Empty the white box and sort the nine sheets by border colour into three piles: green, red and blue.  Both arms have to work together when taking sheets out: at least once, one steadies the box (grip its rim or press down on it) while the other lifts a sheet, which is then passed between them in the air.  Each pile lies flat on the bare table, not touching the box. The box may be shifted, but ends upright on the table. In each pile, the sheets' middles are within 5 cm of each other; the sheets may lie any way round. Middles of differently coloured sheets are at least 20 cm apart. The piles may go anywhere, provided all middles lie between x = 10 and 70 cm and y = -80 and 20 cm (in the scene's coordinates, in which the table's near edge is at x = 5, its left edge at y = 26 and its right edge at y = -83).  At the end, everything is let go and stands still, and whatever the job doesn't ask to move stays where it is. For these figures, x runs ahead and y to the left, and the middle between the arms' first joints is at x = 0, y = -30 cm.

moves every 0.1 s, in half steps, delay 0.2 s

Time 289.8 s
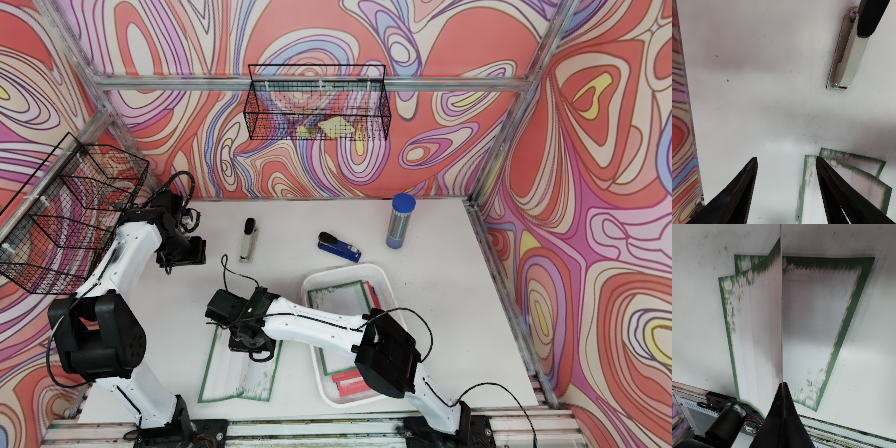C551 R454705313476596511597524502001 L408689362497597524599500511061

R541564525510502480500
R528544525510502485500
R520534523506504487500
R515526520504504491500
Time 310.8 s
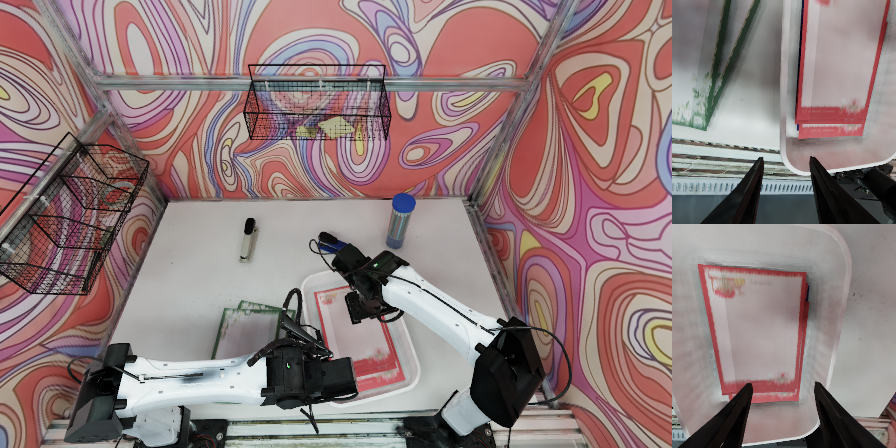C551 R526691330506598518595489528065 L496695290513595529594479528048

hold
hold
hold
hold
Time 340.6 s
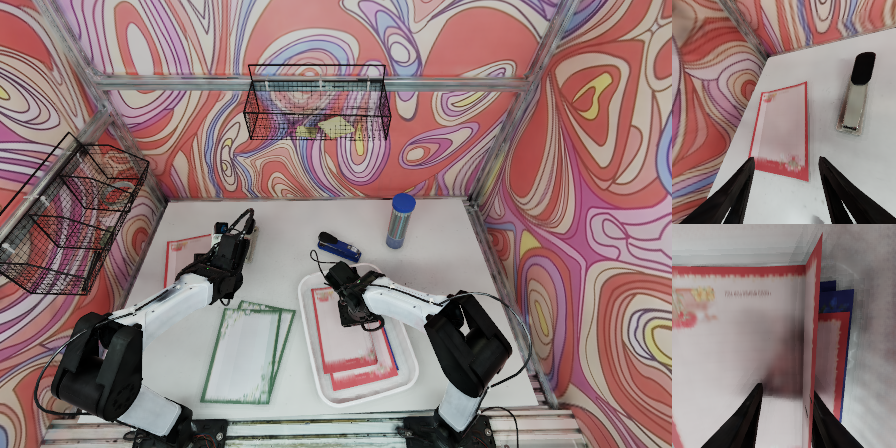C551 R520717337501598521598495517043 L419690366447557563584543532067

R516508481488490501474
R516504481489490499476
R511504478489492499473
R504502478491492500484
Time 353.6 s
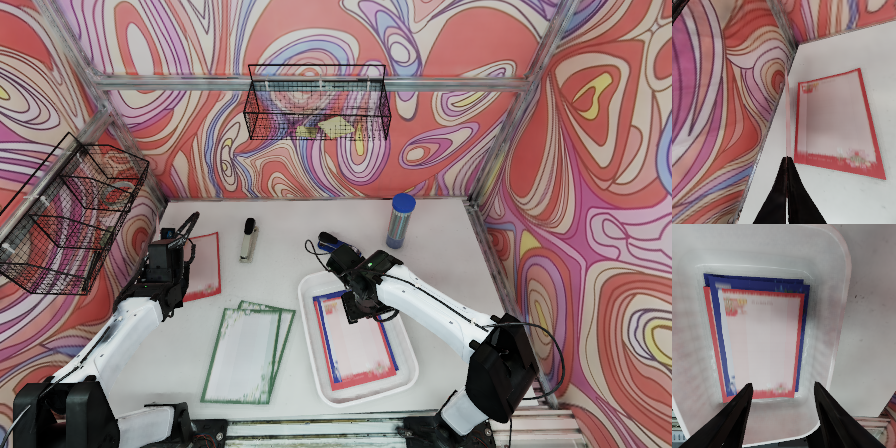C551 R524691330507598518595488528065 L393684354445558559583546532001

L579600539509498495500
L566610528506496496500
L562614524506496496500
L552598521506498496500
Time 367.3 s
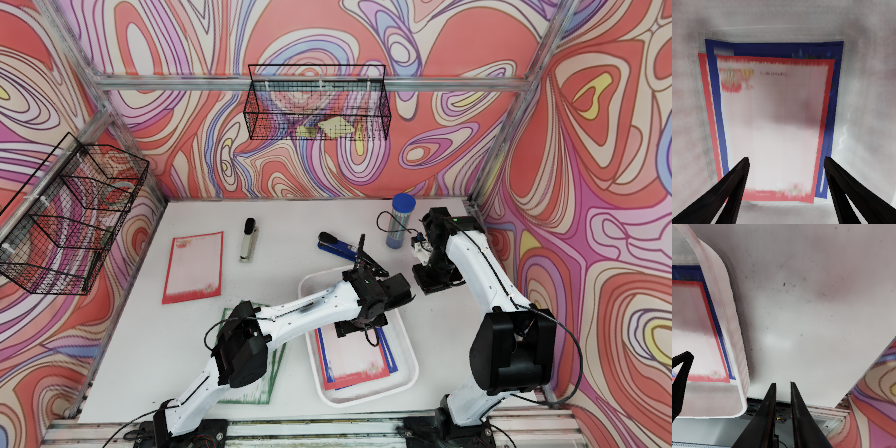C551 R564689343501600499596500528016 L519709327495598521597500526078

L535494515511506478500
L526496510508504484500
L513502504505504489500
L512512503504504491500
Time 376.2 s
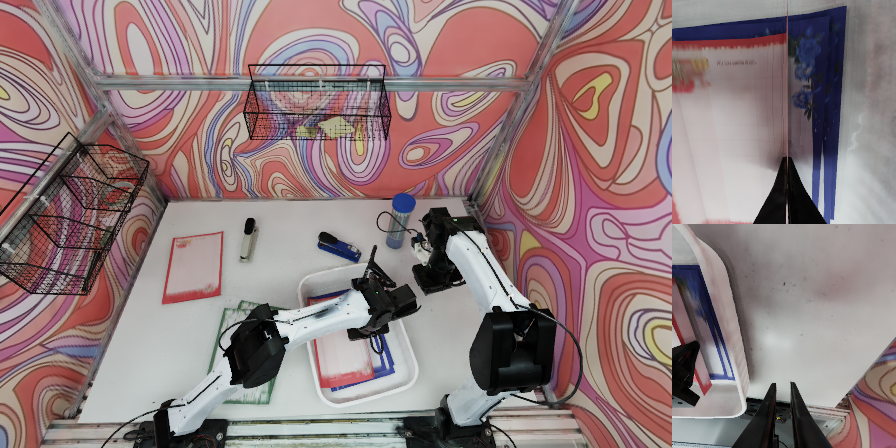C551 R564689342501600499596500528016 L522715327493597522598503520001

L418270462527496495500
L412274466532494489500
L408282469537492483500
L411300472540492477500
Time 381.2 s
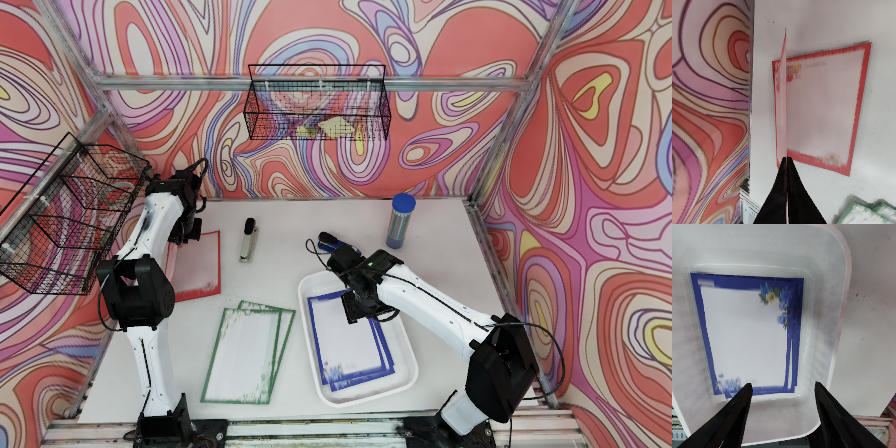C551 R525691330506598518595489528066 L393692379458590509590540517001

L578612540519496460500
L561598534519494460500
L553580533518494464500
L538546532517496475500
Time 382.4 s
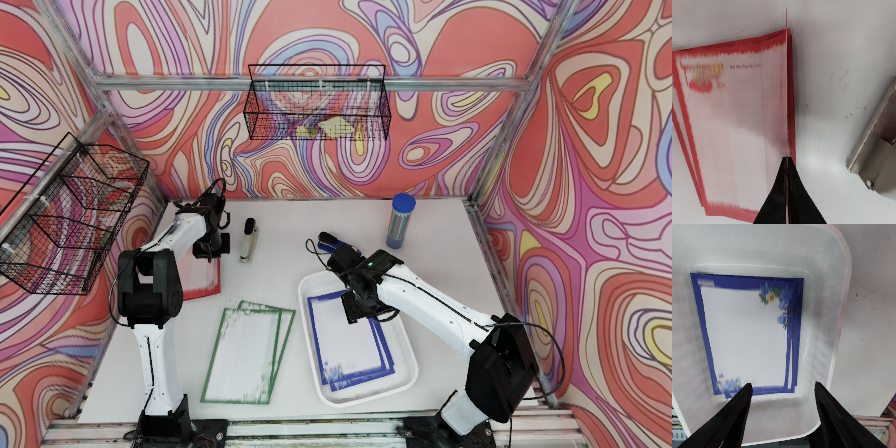C551 R525691330506598518595489528066 L410716385481596519597515520001

hold
hold
hold
hold
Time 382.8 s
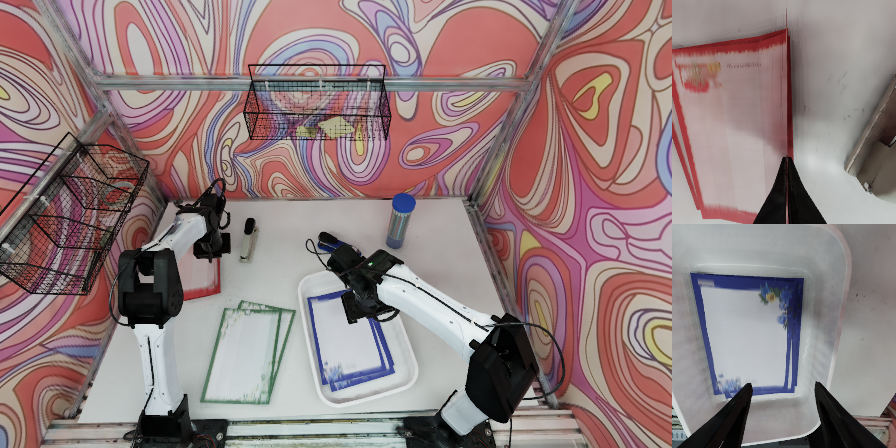C551 R525691330506598518595489528066 L410716385482597519597514521001

hold
hold
hold
R489534499500504500500 L502494501502500501515
R477568498500506500500 L502492501502500501515
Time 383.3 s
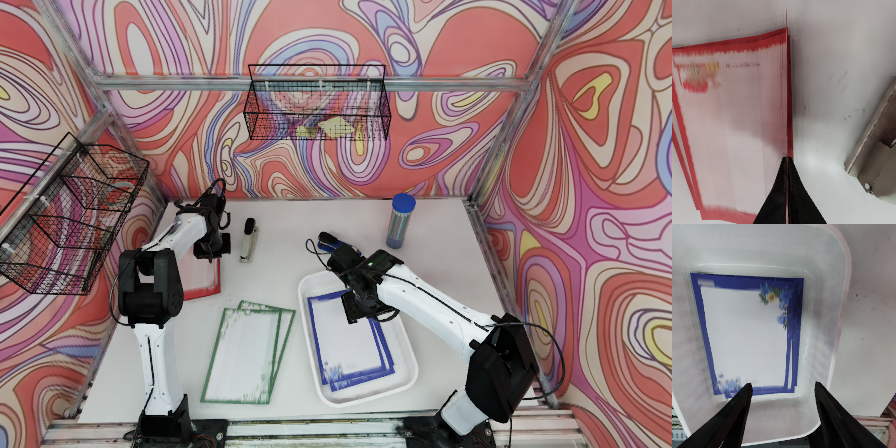C551 R525691330506598518595489528066 L410717385482597519597514521001

R475614497500508500500 L506482501500500500540
R477642498500508500500 L510470503500500500530
R484610506504508502500 L512450503502500501532
R485568513508506506500 L512438499500500500517
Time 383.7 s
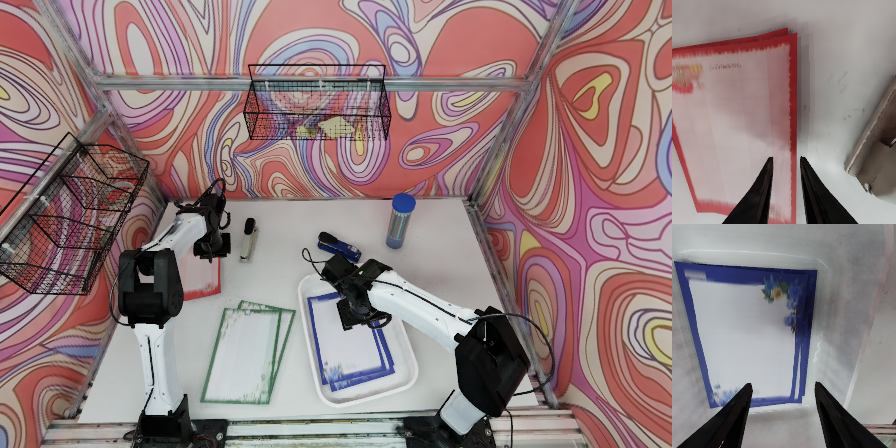C551 R522703329508598516595488527066 L411716386482597519597514521036

R485534517510504507500 L506408492497500501514
R490528511508504506500 L502376487497500501506
R499530502 L498386486497500501505
R506534496 L498416477493500501500
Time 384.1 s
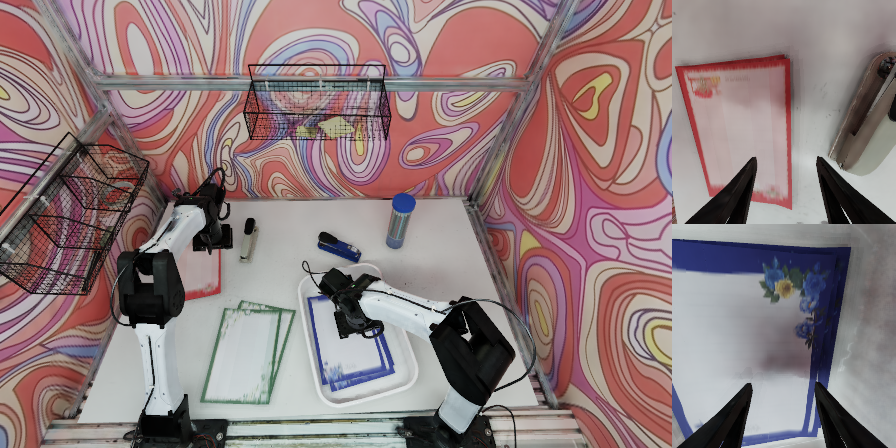C551 R520714330507598517596489525066 L412705388482596521597513521063

R506526496 L499466466487500500500
R506518496 L498492468486500502500
R506510496 L499506475488500501500
R507510495 L499506484491500500500
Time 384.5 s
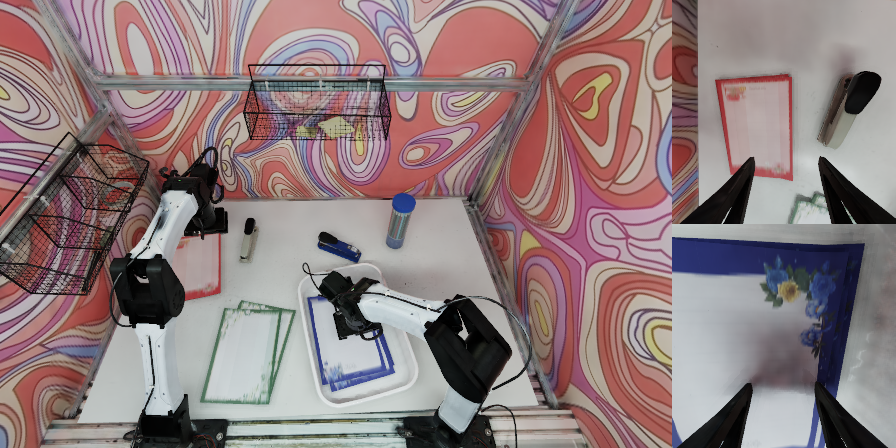C551 R520717330506598518596490525066 L412691389482596523597513521066

R510510494 L499502488
R511510492 L499502493
R511510492 L500498496
R510510494
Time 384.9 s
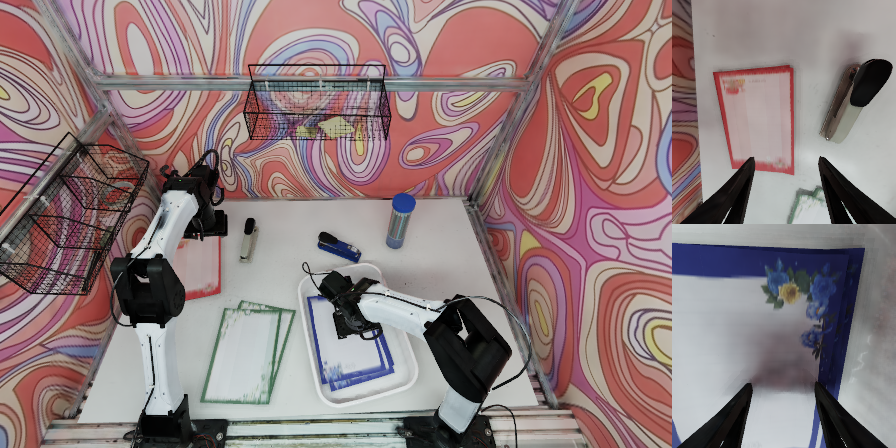C551 R519718330505598519596490524066 L412692386482596519597514521066

R510508494
R510508494
R510508494
R510508494
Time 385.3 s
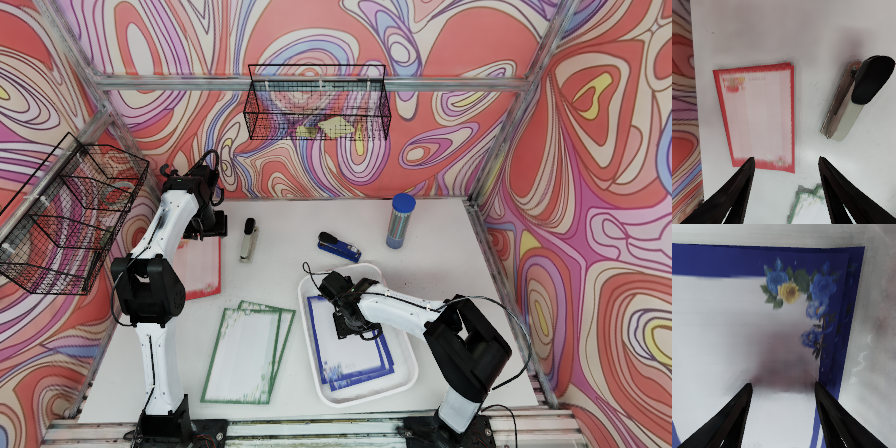C551 R519718330505598519597490524066 L412692386482597519597514520066

R510508494
R512508495
R514508494
R516508494497500496513
R518506495498500495513
R514510494495500502517
R509512491492498507511
R502514487490498515506
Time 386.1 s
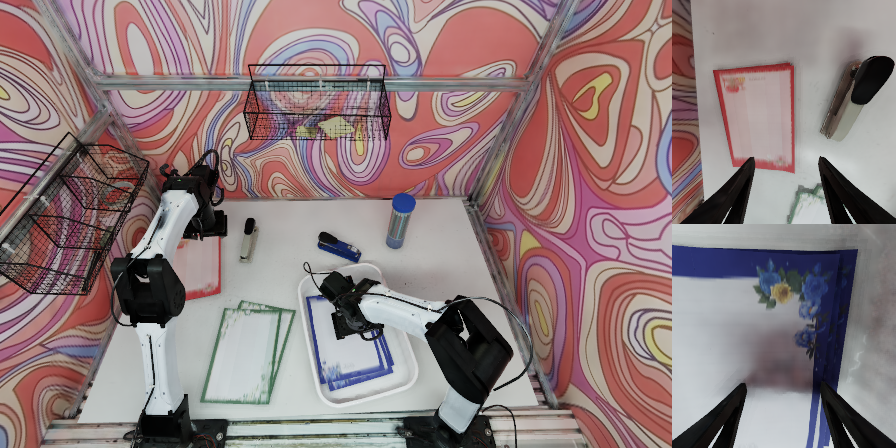C551 R520717331506598520597489523080 L412692386482597519597514521066

R494516486489496519500
R494514486489496514500
R494512486489494513500
R503512490492494507487
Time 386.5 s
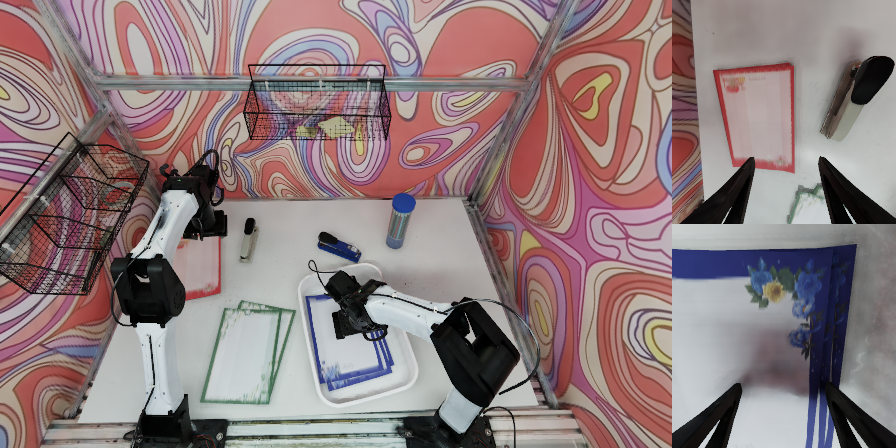C551 R520718331500598519598496522088 L412692386482597519597514521066

R512512493493494505487
R515504492497496483492
R516498490502496463500
R519492494506498447495
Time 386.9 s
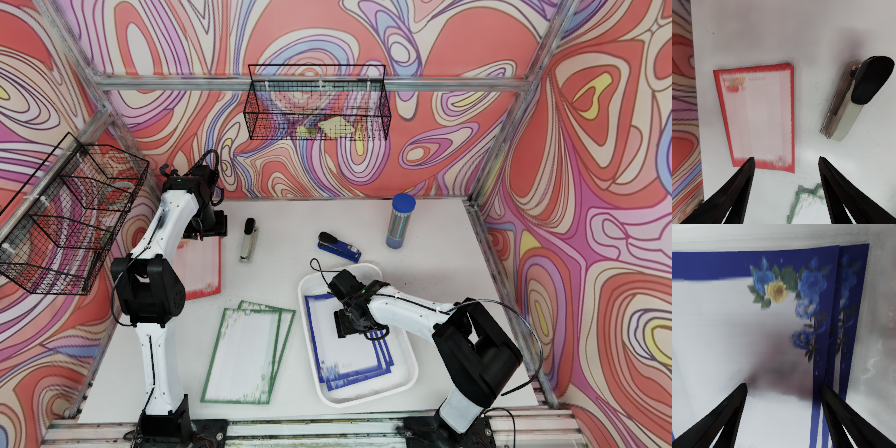C551 R519719331495598518597501522076 L412692386482597519597514521066

R520492492508498442495
R522494491508502442492
R522496491507504444494
R525500490503506453491
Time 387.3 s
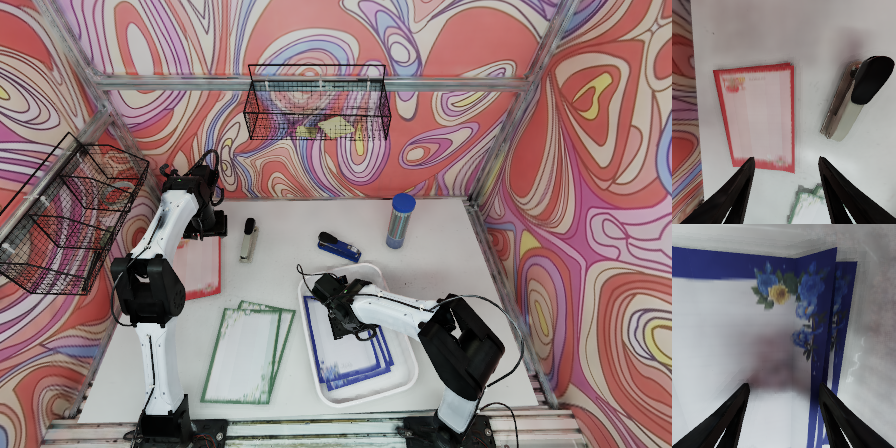C551 R518717331513596524595481525070 L412692386482597519597514521066

R529502492501506462493
R530510493495506488490
R531516491488504507493
R528520489482502529491
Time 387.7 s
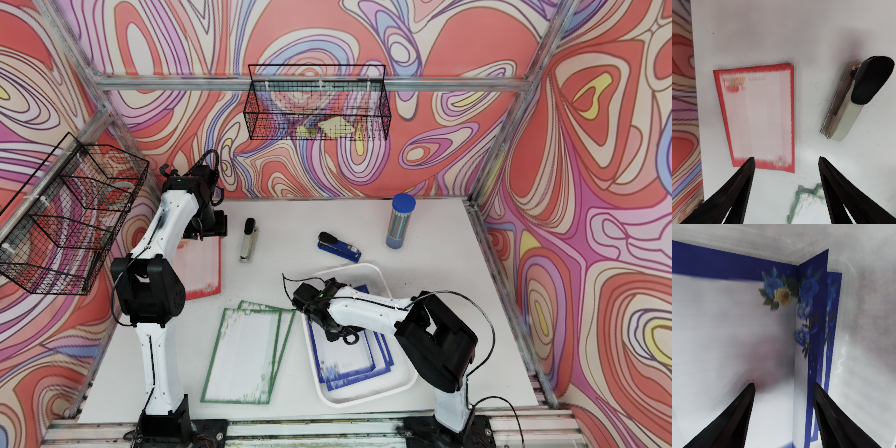C551 R516716331529591529590464523059 L412692386482597519597514521066

R521522488477500547493
R509522486475496552490
R495522487476492553493
R487516485481490540492
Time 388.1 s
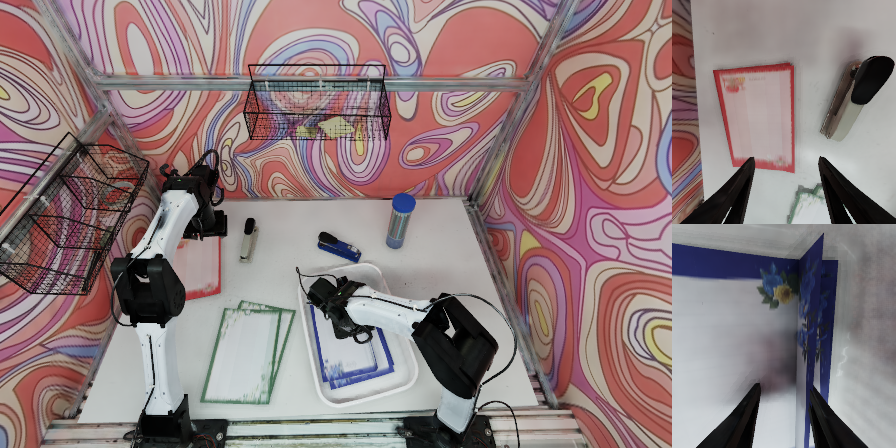C551 R520717331516595525596478520047 L412692386482597519597514521066

R487512485485490526494
R497508488488490512492
R512506488490492502494
R517504488491494500478
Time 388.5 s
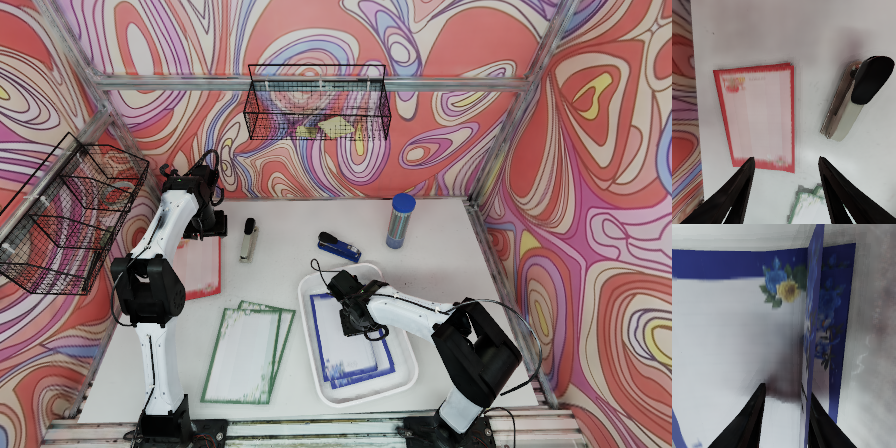C551 R521718331499598520598497521037 L412692386482597519597514521066

R519502489493494501480
R515502487491494500475
R510504485491494500483
R508490484489494499494
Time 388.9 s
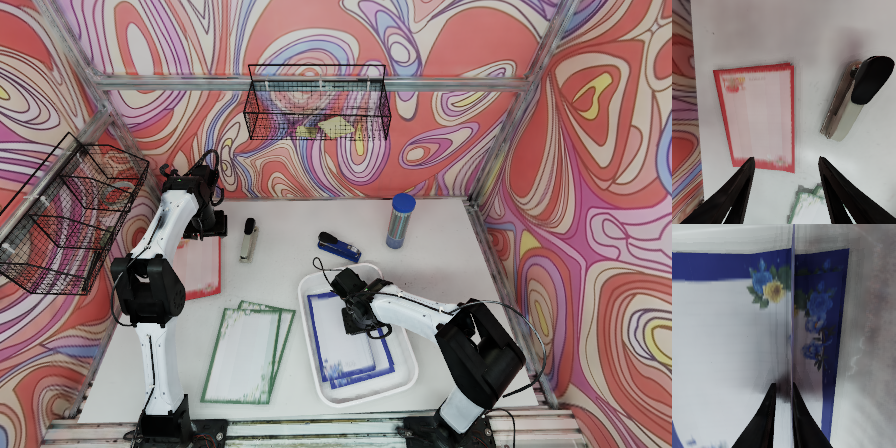C551 R522718332497598520598498522011 L412692386482597519597514521066

R507474486492494498500
R507432486492494503500
R506392487490494506500
R504348493491496522500
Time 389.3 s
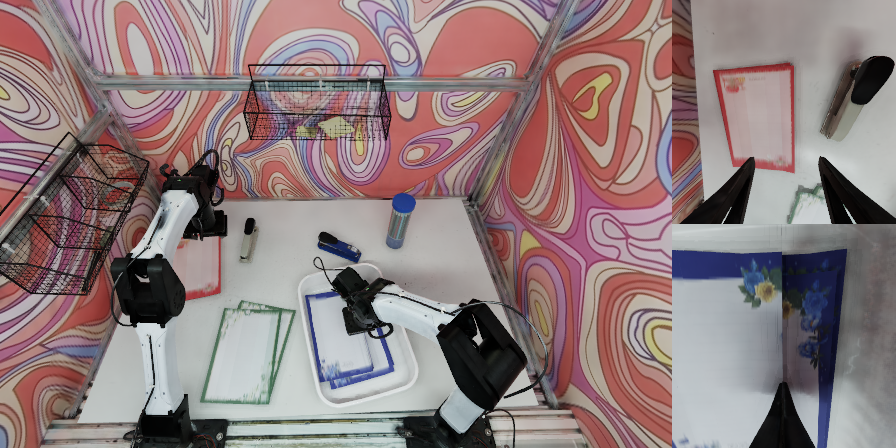C551 R522717332498598518597498522001 L412692386482597519597514521066

R504320500491496536500
R511314492489496541500
R511320481485494544500
R507340472483490540500
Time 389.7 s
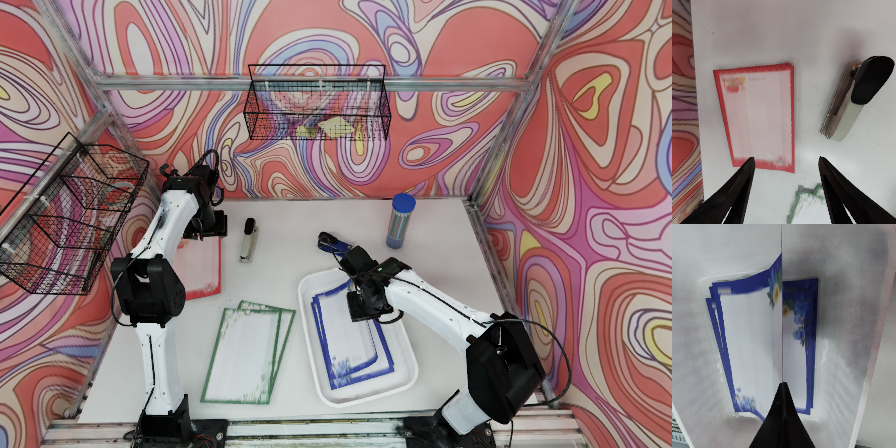C551 R523697333489598516597508521001 L412692386482597519597514521066

R505354467483488539500
R501400465486488529500
R499442466489488519500
R497474470492490512500
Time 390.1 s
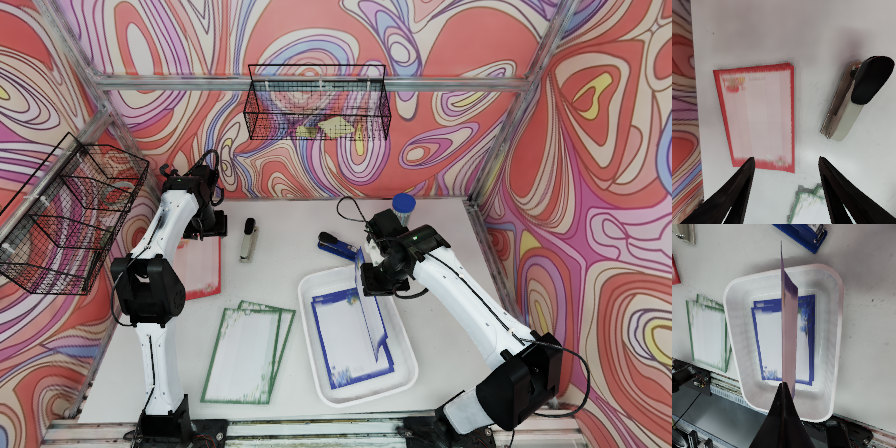C551 R525673335471595513595526519001 L412692386482597519597514521066

R496478480496492509500
R495476488500494509500
R495476493502494510500
R493476496505496509500
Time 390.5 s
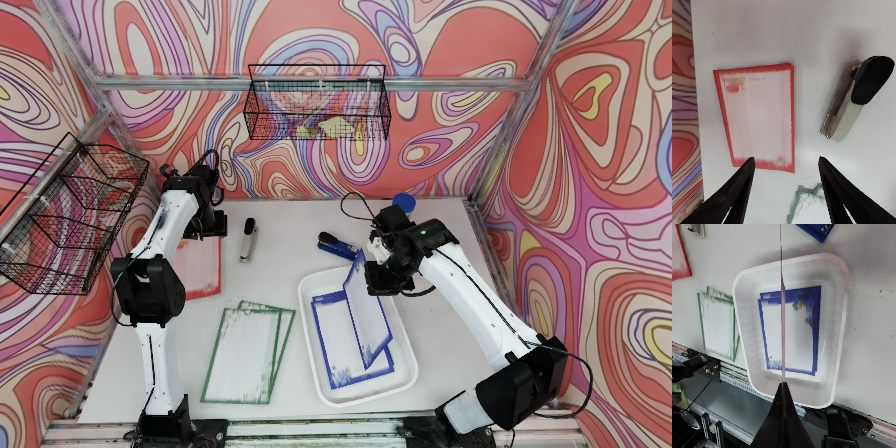C551 R526671332468595507593530520001 L412692386482597519597514521066

R496480500505498507500
R500486500505500504500
R502490501
R502494501
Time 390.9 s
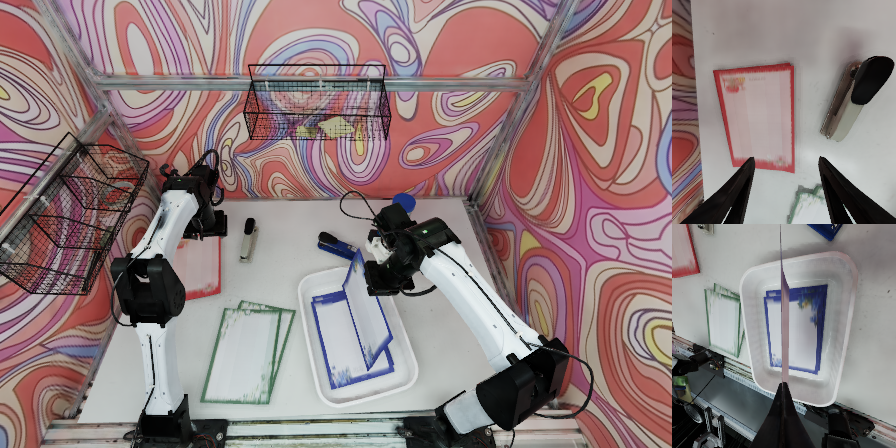C551 R525669331465594506592533522001 L412692386482597519597514521066

hold
hold
hold
R529492518500498500500
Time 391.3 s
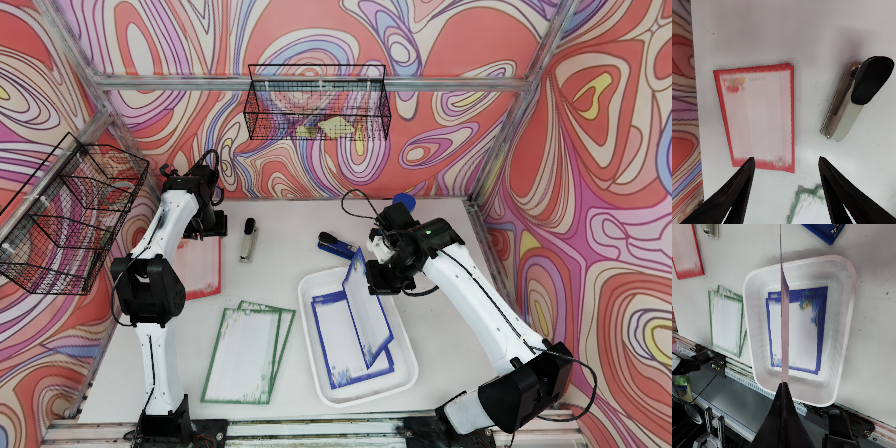C551 R525668331464593507592534522001 L412692386482597519597514521066

R555484538499494502500
R594476563500490504500
R613484573495484506500
R621512572496476507500
R618532569503470508500
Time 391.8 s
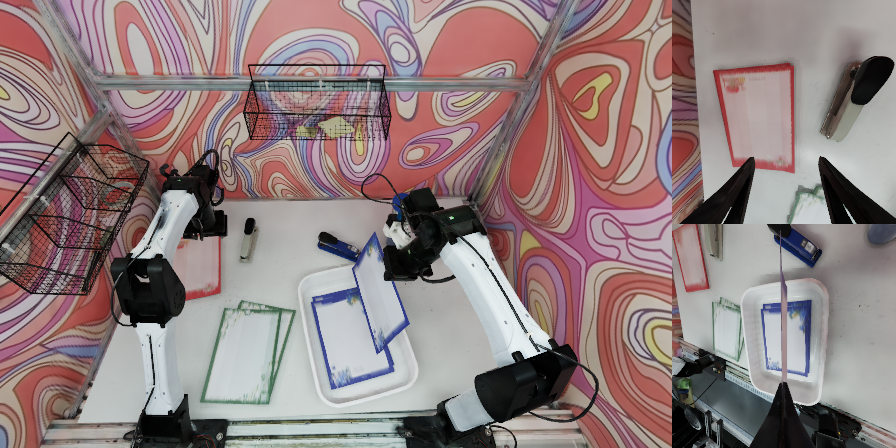C551 R536662340462592512591535521001 L412692386482597519597514521066

R603572554496468509500
R589598555488470507500
R560618541483474507500
R539624530486480506500
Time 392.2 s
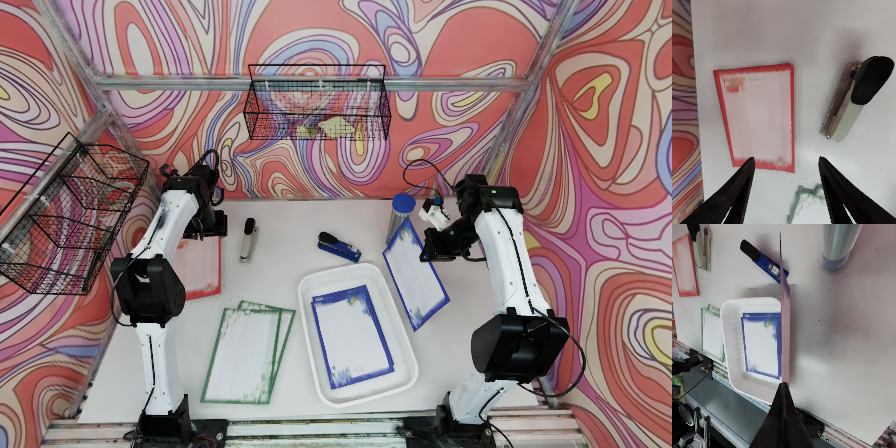C551 R558666352459591511589537526001 L412692386482597519597514521066

R537614520492484503500
R550608525498490499500
R572606535502494492500
R589608537502496487500
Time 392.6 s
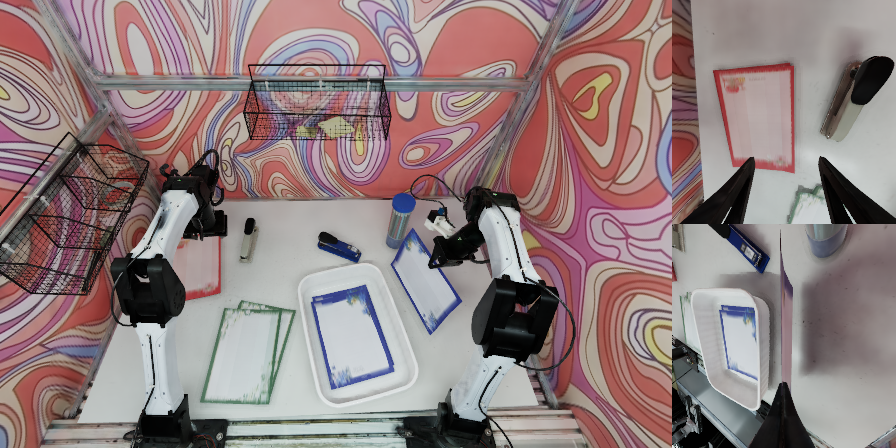C551 R567682357457590503586540531001 L412692386482597519597514521066

R584614532503494479500
R576620526503494475500
R566628521503494470500
R565630523504496469500
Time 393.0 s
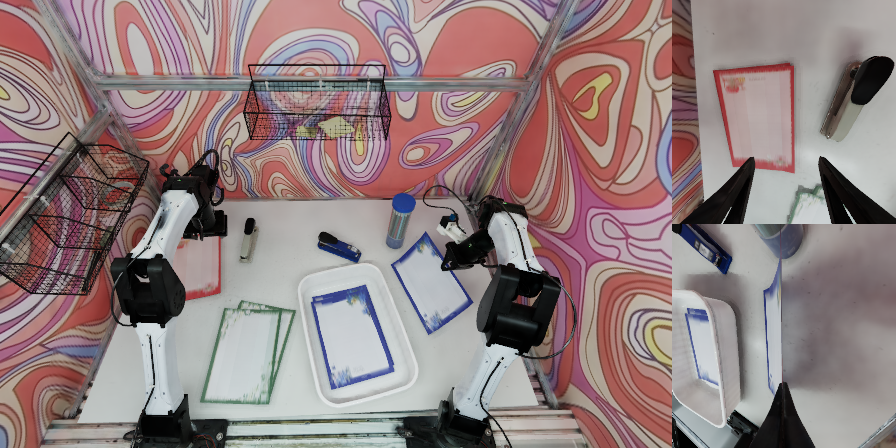C551 R580695363463593507589533532001 L412692386482597519597514521066

R554618522503496470500
R547602518503498475500
R532572511500498482500
R519550502498500490500
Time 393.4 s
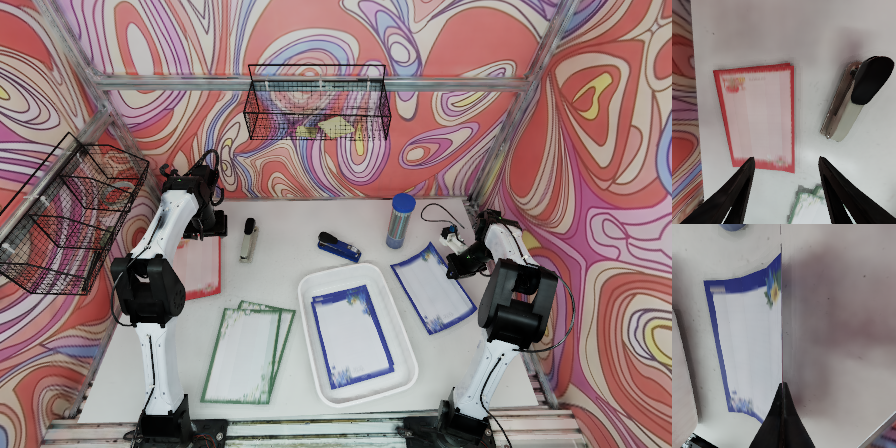C551 R588710366475596510592520535001 L412692386482597519597514521066

R511538496494500495500
R505538489492500498500
R502538483489500499500
R502538483489500499500
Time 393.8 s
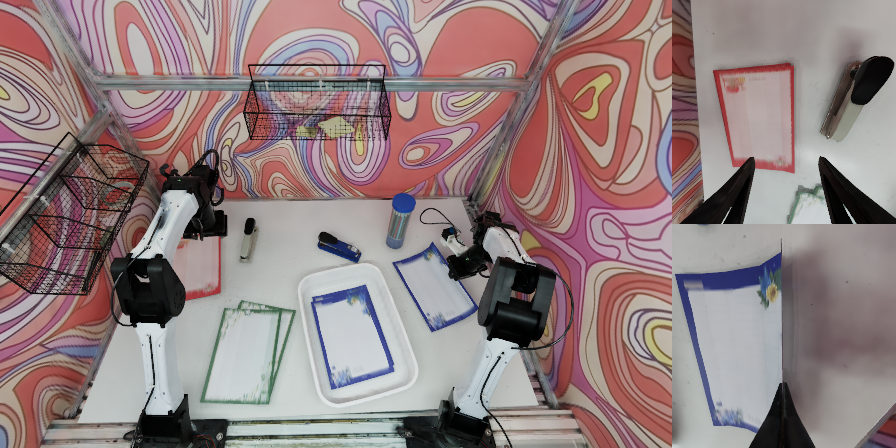C551 R591713369481597514592513536001 L412692386482597519597514521066

R500532482488500501500
R499522488491500500500
R501508494
hold
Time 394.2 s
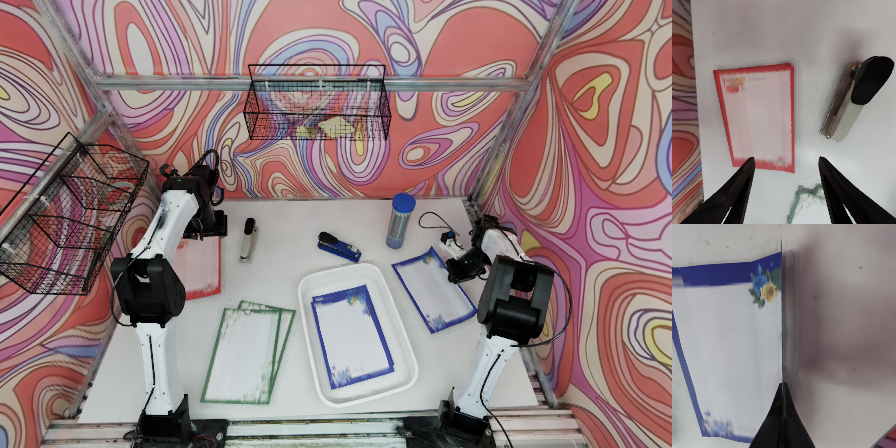C551 R591717367481598510592514535001 L412692386482597519597514521066

hold
hold
hold
R500494500500500500524
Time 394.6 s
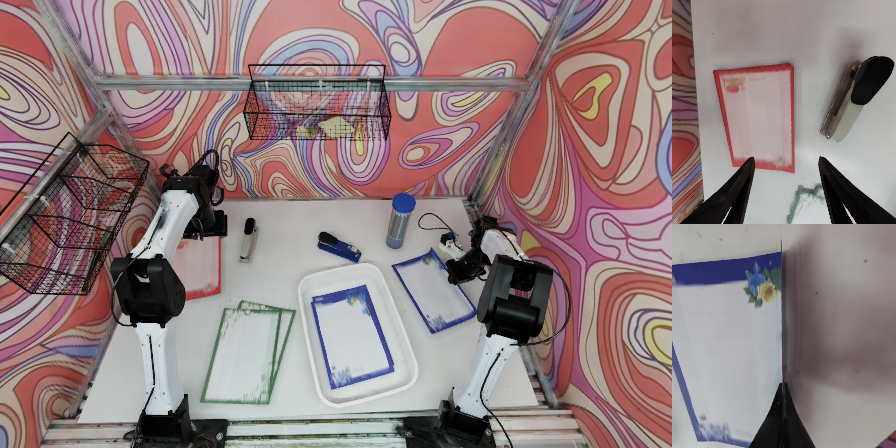C551 R591718367481598510592514535001 L412692386482597519597514521066

R502490501500500500524
R505476503500500500540
R509462504500500500526
R510428507502500501528
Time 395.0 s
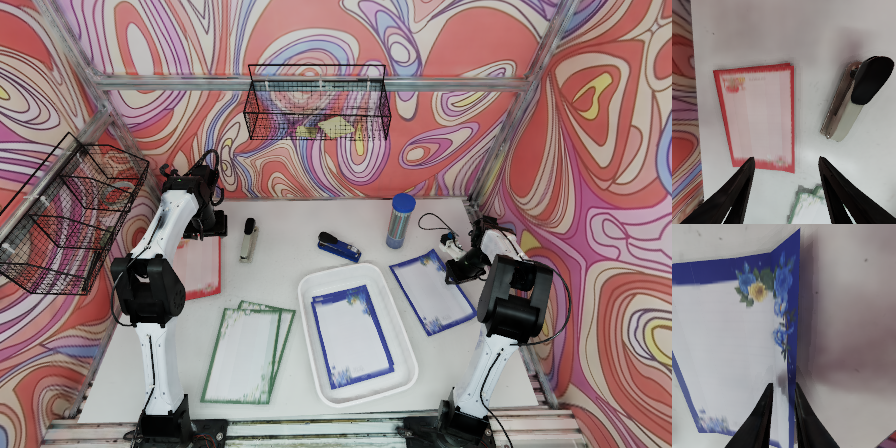C551 R591718367481598509592515535028 L412692386482597519597514521066

R508404506502500501515
R479380488501500498512
R450364467502500496505
R405388436502504492500
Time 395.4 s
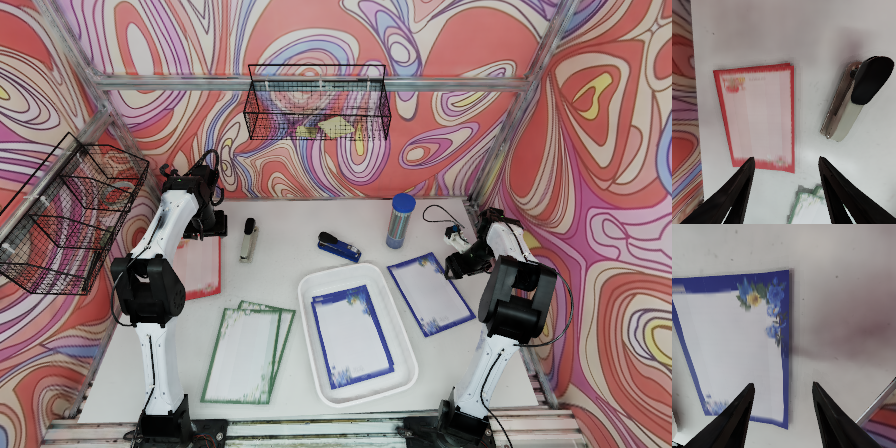C551 R593709369482598510593514535062 L412692386482597519597514521066

R367410422505504489500
R347446412506508487500
R353472417507512486500
R364482427510518485500
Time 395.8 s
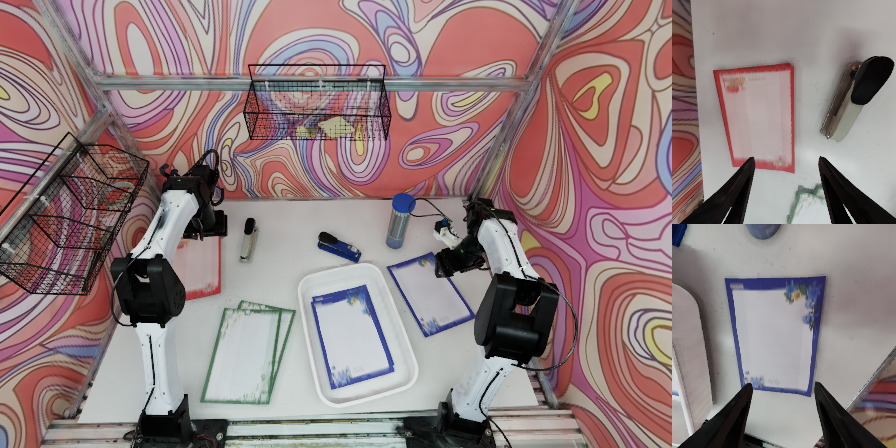C551 R578695359485598509592510538066 L412692386482597519597514521066

R369480436514522485500
R370476439519524485500
R368476438518524486500
R372478438518526486500
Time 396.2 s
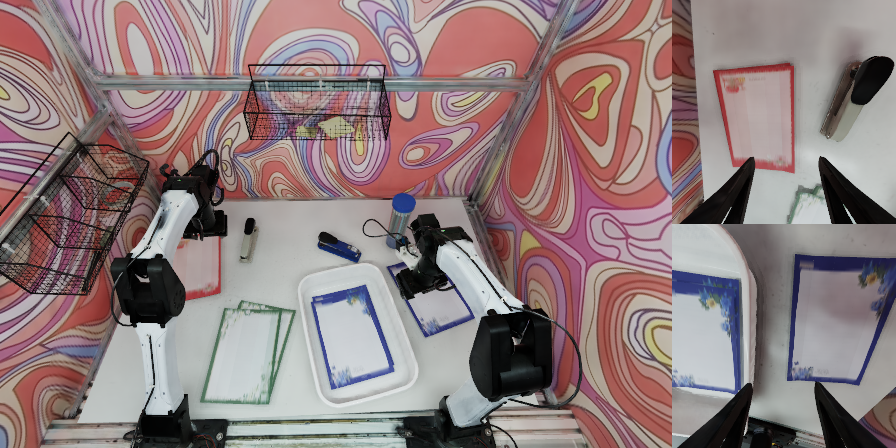C551 R553695344494599508592503540066 L412692386482597519597514521066

R379480439517528488500
R412482453516528490500
R440482473512526493500
R473482496511524496500
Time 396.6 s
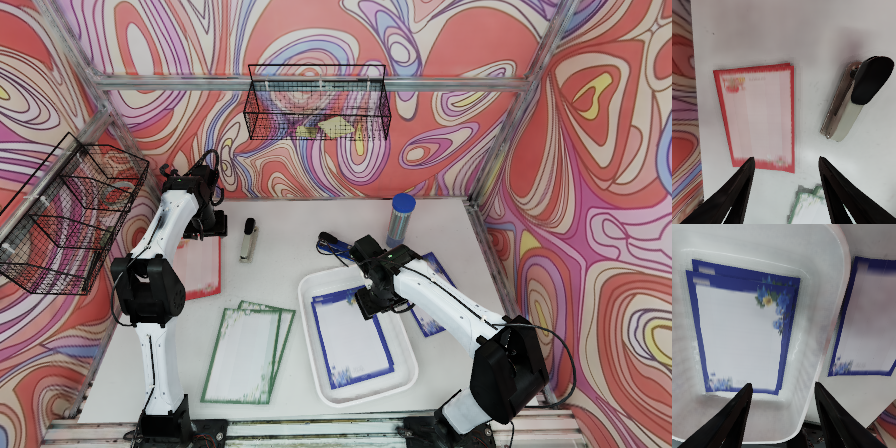C551 R529693331501599514592493540066 L412692386482597519597514521066

R492484507510520498500
R500484509509514500500
R498484508508508502500
R496484507506506501500
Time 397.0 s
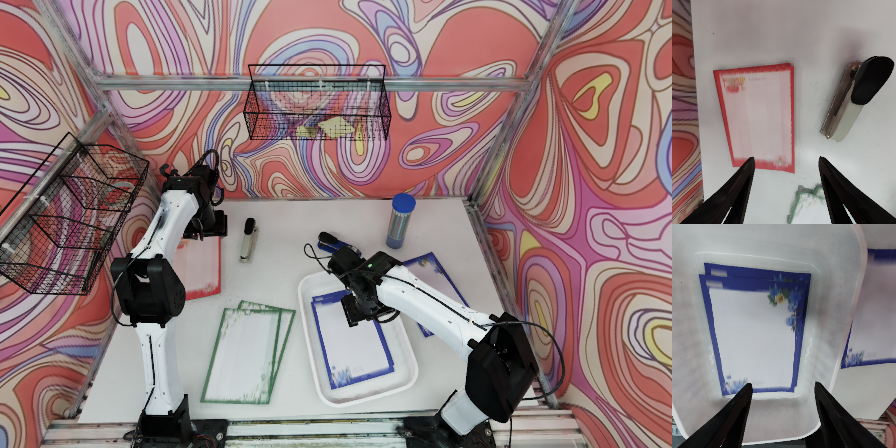C551 R524693329506599515594490531066 L412692386482597519597514521066

R496484507506504501500
R495486506506502501500
R496492503
R500496500
